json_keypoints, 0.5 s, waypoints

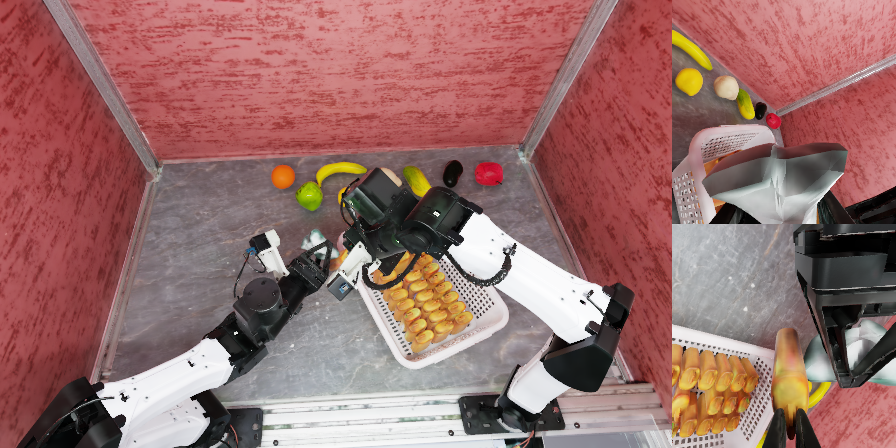R 253 2 258, 31 39 -87, 53 68 50, 5. L 278 65 230, 83 -56 -6, -22 -42 88, 41. Camera -107 44 890, 56 -1 -83, -5 -100 -2
{"right": {"points": [215.6, -44.5, 362.0, 246.5, -6.2, 251.8, 259.8, 11.0, 264.3]}, "left": {"points": [178.6, 132.2, 236.9, 271.4, 52.7, 256.5, 284.8, 78.2, 203.0]}}

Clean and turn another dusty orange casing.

{"right": {"points": [209.7, -53.4, 389.8, 244.1, -9.8, 282.9, 254.2, 3.8, 293.6]}, "left": {"points": [178.3, 131.2, 234.2, 272.5, 53.6, 245.7, 282.7, 75.5, 202.0]}}
